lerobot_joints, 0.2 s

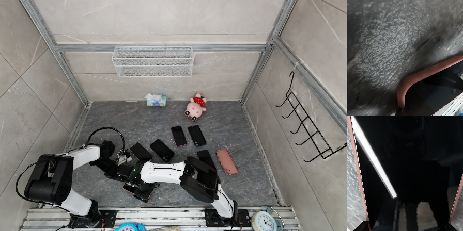R joints 73 120 87 -59 -1 5, 113 66 24, -2 -1 -100, 92 -38 -2, 66. L joints -8 91 41 -52 32 19, 172 193 19, -25 -50 -83, -32 -77 56, 1. Camera -117 -57 888, 64 -1 -77, -1 -100 0
{"right_j1.pos": 73.2, "right_j2.pos": 119.9, "right_j3.pos": 87.2, "right_j4.pos": -58.6, "right_j5.pos": -0.7, "right_j6.pos": 4.9, "right_grip.pos": 72, "left_j1.pos": -7.7, "left_j2.pos": 90.7, "left_j3.pos": 41.4, "left_j4.pos": -52.4, "left_j5.pos": 32.0, "left_j6.pos": 19.0, "left_grip.pos": 1}

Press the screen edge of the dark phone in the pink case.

{"right_j1.pos": 73.3, "right_j2.pos": 122.5, "right_j3.pos": 84.5, "right_j4.pos": -56.7, "right_j5.pos": -0.5, "right_j6.pos": 4.9, "right_grip.pos": 71, "left_j1.pos": -9.8, "left_j2.pos": 94.3, "left_j3.pos": 37.6, "left_j4.pos": -43.7, "left_j5.pos": 29.3, "left_j6.pos": 18.3, "left_grip.pos": 0}
